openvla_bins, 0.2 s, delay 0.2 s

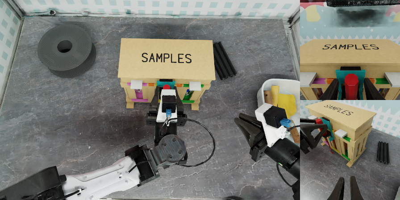R 234 52 536, -54 -55 64, 80 -57 19, 12. L 44 -22 578, 3 -92 38, 100 3 -2, 40. Camera 729, -1 -33 -94

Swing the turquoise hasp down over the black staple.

128 128 128 128 128 128 35 127 140 124 128 127 129 116
